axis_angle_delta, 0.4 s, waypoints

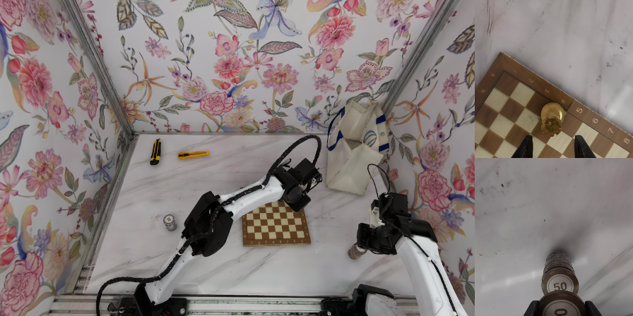R 183 -347 112, 27 -9 -96, -27 -96 1, 38. L 337 -157 90, 26 -36 -89, -81 -58 0, 35. Camera -123 54 888, 64 1 -77, 1 -100 0

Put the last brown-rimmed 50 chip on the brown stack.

right position: -0.3 0.2 0.2; rotation: 0.35 -0.19 0.92 0.6; gripper: 2.7
left position: 0.3 -0.3 -0.5; rotation: -0.34 0.61 0.71 0.7; gripper: 3.6
